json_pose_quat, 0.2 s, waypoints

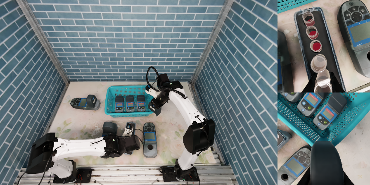R 356 -175 195, 24 24 -94, 70 -71 0, 41. L 153 -5 96, 49 -19 -85, -33 -94 2, 25. Camera -131 -52 890, 64 -2 -76, -2 -100 1
{"right": {"position": [0.356, -0.175, 0.195], "rotation": [0.066, -0.912, -0.373, -0.161], "gripper": 0.041}, "left": {"position": [0.153, -0.005, 0.096], "rotation": [0.057, 0.949, -0.159, 0.267], "gripper": 0.025}}

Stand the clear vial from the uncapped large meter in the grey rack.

{"right": {"gripper": 0.030}, "left": {"position": [0.153, -0.008, 0.098], "rotation": [0.061, 0.947, -0.158, 0.272], "gripper": 0.035}}
